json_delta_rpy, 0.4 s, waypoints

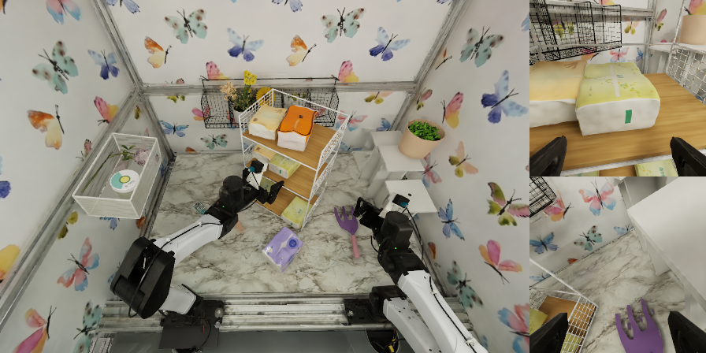R 296 -318 196, 94 -11 -32, -25 -88 -41, 89. L 378 40 268, 72 -69 -11, -69 -72 1, 88. Camera -118 60 878, 63 0 -77, -1 -100 -1

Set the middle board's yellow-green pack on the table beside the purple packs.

{"right": {"position": {"x": 0.0, "y": 0.0, "z": 0.2}}, "left": {"position": {"x": 27.9, "y": -26.0, "z": 3.5}, "rotation": {"roll": -0.1, "pitch": -0.5, "yaw": 5.1}, "grip": 0.99}}
